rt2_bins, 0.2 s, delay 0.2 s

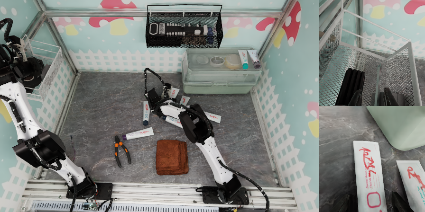R 518 -61 18, 72 -39 -57, -36 -92 18, 54. L 413 509 398, 85 8 -52, 15 -98 11, 23. Camera -167 -17 970, 56 2 -83, 3 -100 0

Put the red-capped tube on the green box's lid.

0 128 128 128 128 127 127 200 128 128 128 128 128 128 190
